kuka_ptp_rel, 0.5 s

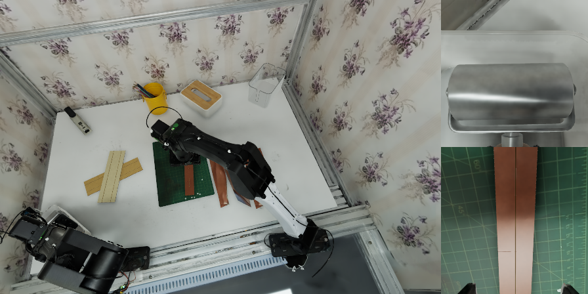R joints 50 139 125 -73 5 50, 319 65 69, 13 -1 -99, 1 -100 1, 57. L joints 66 60 16 -10 9 12, 122 515 36, 37 46 -81, 78 -63 0, 22. Camera -96 -36 877, 50 -3 -86, -9 -100 -1

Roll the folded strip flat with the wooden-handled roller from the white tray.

R: GRIP(58.0)
L: PTP_REL {A1 0.10, A2 3.49, A3 -2.26, A4 5.82, A5 0.03, A6 0.07}
L: GRIP(0.0)
